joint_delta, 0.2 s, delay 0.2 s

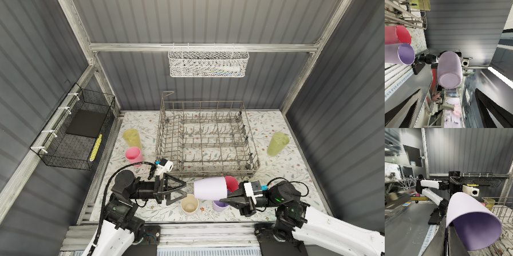R joints 57 32 16 24 -35 4, 59 -35 294, -4 99 13, 100 4 1, 5. L joints -22 25 23 1 69 -90, 93 99 291, -1 -100 0, 0 0 100, 94. Camera -118 68 884, 63 -1 -77, -2 -100 0

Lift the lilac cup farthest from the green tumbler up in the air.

R500500500500500500495 L382523504521365500501
